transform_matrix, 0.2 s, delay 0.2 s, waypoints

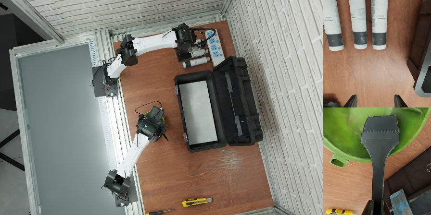R 256 -36 137, 32 -13 -94, 73 67 15, 11. L 410 345 169, 5 1 -100, 13 -99 0, 46. Camera 260 -65 1332, 1 13 -99, 99 -12 -1
right matrix: -0.610 0.727 0.317 0.256 0.731 0.670 -0.131 -0.036 -0.308 0.151 -0.939 0.137; gripper: 0.011
left matrix: 0.990 0.132 0.048 0.410 0.132 -0.991 0.006 0.345 0.048 0.001 -0.999 0.169; gripper: 0.046

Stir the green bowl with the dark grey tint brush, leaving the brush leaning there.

right matrix: -0.626 0.718 0.304 0.254 0.718 0.683 -0.135 -0.013 -0.305 0.134 -0.943 0.130; gripper: 0.000
left matrix: 0.990 0.132 0.048 0.410 0.132 -0.991 0.005 0.345 0.048 0.002 -0.999 0.168; gripper: 0.047
